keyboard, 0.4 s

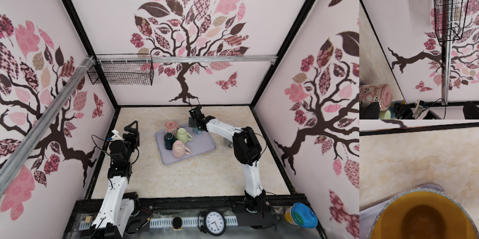R 131 782 639, 5 72 69, 100 -2 -6, 86. L -228 618 457, 15 5 99, 14 -99 2, 93. Camera 877, 0 76 64, 100 0 0

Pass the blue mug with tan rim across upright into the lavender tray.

R> f1 w1 z8
